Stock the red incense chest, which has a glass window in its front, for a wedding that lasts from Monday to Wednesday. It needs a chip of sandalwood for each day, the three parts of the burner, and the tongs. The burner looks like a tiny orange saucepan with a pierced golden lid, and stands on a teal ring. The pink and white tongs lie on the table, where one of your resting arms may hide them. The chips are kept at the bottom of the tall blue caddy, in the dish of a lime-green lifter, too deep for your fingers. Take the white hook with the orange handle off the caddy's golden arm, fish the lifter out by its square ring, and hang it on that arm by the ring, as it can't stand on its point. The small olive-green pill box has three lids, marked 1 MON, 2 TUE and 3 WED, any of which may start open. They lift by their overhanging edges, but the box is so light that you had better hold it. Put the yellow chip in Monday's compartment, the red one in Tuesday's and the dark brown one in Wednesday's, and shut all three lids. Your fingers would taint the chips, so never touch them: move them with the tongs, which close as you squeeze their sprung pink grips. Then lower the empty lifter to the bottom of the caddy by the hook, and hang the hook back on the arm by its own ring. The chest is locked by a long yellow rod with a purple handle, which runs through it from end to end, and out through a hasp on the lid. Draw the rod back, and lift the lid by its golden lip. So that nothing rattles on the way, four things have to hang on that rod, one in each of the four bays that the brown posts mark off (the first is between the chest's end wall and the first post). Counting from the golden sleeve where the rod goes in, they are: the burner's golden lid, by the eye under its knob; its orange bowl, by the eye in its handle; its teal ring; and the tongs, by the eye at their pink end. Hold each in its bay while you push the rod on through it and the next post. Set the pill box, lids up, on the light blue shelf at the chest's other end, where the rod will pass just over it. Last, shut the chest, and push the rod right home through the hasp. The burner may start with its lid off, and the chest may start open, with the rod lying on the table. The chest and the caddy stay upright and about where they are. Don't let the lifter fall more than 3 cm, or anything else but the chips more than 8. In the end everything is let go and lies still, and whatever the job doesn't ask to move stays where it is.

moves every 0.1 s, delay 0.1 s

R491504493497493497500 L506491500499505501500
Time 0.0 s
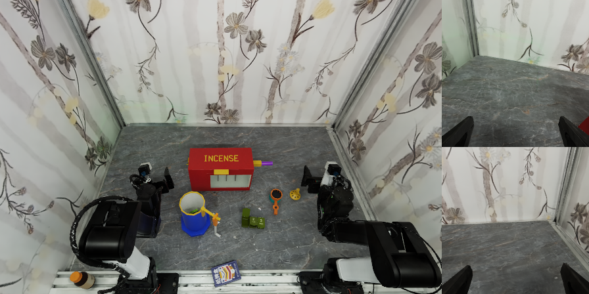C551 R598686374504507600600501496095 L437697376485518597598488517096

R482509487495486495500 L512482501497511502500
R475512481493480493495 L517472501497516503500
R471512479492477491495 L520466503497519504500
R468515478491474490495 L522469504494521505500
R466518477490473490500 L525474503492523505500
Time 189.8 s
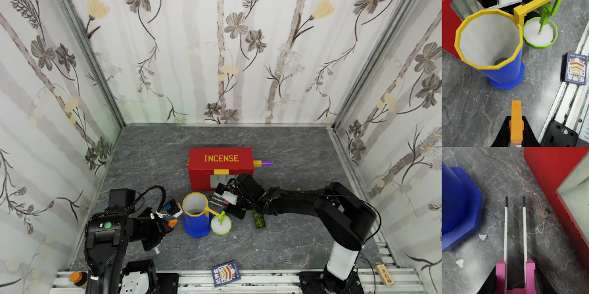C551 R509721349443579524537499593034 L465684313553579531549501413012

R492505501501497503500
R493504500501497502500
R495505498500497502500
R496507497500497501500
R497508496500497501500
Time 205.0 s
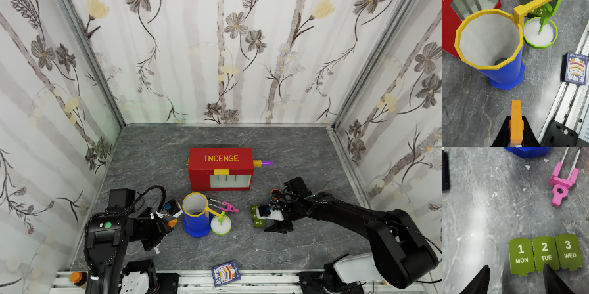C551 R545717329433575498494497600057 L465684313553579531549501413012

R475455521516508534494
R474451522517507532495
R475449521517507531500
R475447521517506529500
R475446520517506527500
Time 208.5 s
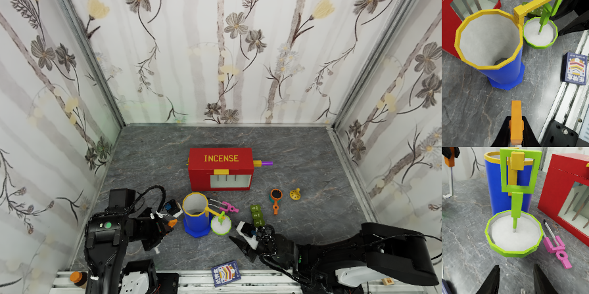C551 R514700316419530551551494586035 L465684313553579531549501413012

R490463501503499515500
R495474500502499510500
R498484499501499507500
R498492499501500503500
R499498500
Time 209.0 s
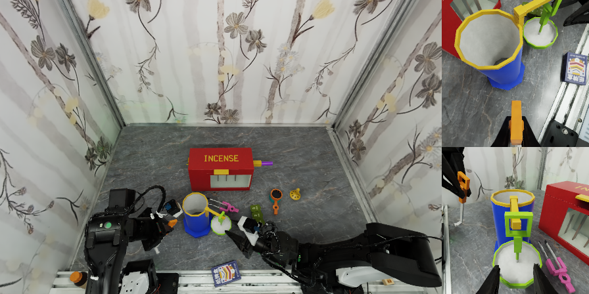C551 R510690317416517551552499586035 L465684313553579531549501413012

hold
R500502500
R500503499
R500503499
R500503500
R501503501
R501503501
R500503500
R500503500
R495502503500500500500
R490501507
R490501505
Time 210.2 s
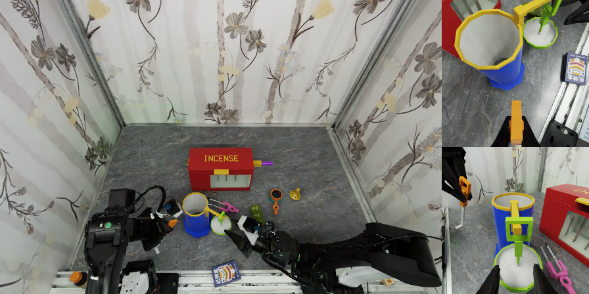C551 R509690317416516551552499586035 L465684313553579531549501413012

R490498506
R491497505
R490498506
R492497503
R493497503
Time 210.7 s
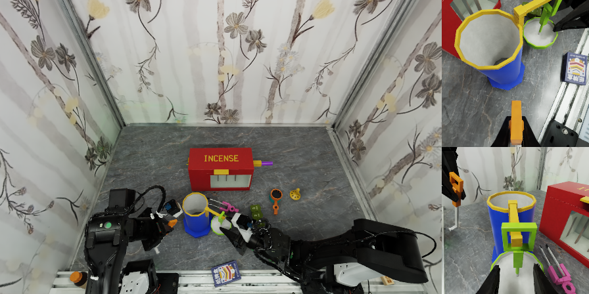C551 R506691319416517552553499585035 L465684313553579531549501413012

R493497503
R492497505
R492498505
R494497503
R496497501
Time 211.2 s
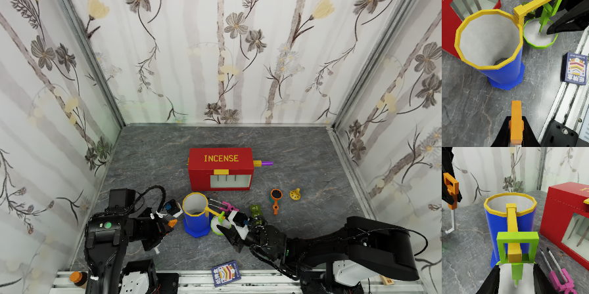C551 R503691321416517552553500585035 L465684313553579531549501413012

R498497500
R498497500
R498497500
R499498499
R499498499
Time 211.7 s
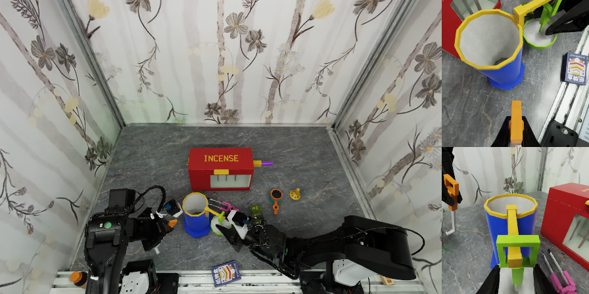C551 R503691322416516551552500585035 L465684313553579531549501413012

hold
hold
hold
R500501500499501499471
R500501500499501499471
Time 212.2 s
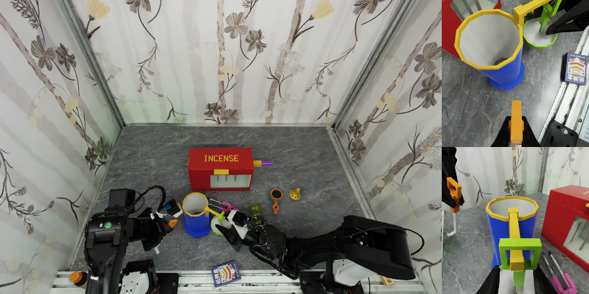C551 R502690321415515551552500586028 L465684313553579531549501413012

R500501500499501499486
hold
hold
R501501501
R502501501
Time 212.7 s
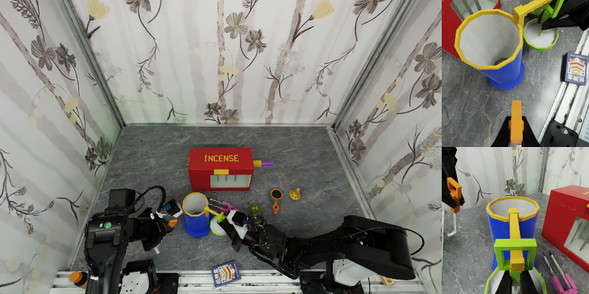C551 R502690321415515551551500586009 L465684313553579531549501413012

R502501501
R502501500
hold
hold
hold
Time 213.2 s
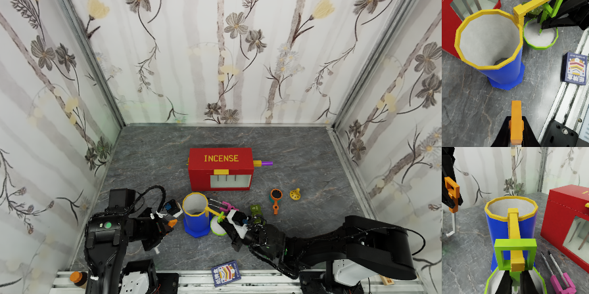C551 R502690322416516552552500585009 L465684313553579531549501413012

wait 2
R500498500501500501500
R500495500
R500492500501500502500
R500490500501500503500
R499490501501500503500
R499490501502500504500
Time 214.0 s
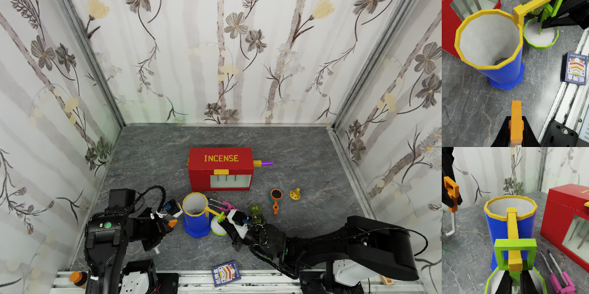C551 R503690322416517552552500585009 L465684313553579531549501413012

R498490501502500504500
R498490500502499504500
R498490500502499504500
R498490500502499504500
R498490499502499504500
R498491499501499504500
R498493499501499503500
R499495499
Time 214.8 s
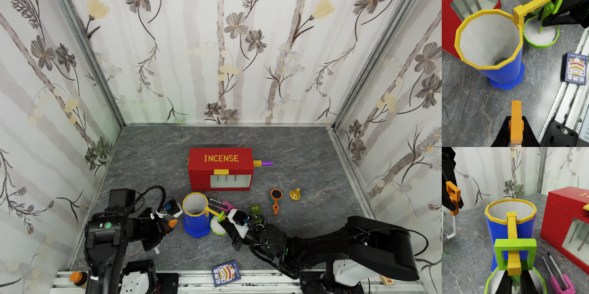C551 R503688322416515552552500585009 L465684313553579531549501413012

R499497500
hold
hold
hold
R502500498 L506488505501496497490
R504500497 L513475510502493494490
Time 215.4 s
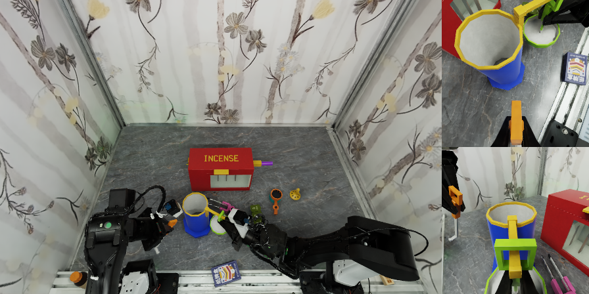C551 R502688322415513552552501585009 L465684313553579531549501413012

R507501497500501499500 L518462515503489492490
R507502498 L513465516504489493490
R509506497 L512464518505487493490
R510508496499501497500 L513464519505487493490
R512508495499501497500 L517457520507488493490
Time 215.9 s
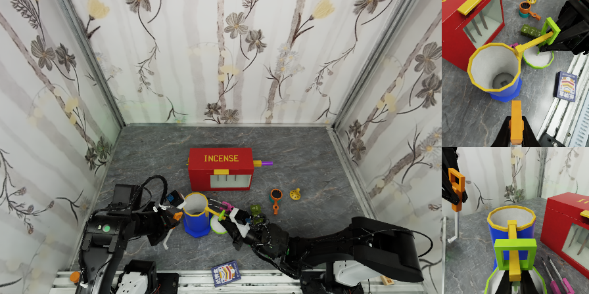C551 R503686321415512552552501585009 L471674315557574535554497416012

R510508496 L511464519507489494490
R511508496499501497500 L512465519507490494490
R511509496499501497500 L516464517506492495490
R513509495499502497500 L523456516508495494490
R510509496499502497500 L516463516508495495490
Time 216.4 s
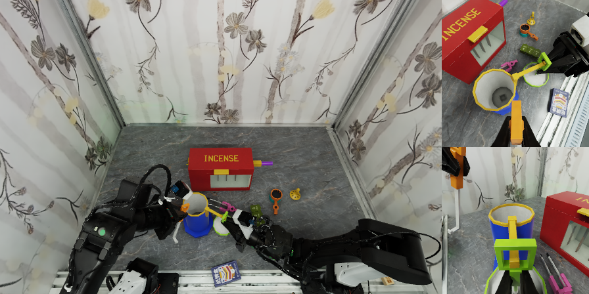C551 R505686320415512551552501586009 L479662317561569539557496418012

R513512496499503495500 L516463518508494494490
R517515498498504494500 L519462516508495494490
R521518497498505492500 L526454515509497493490
R519520498498504492500 L521458515510496493490
R521521498497506490500 L520457518510494492490
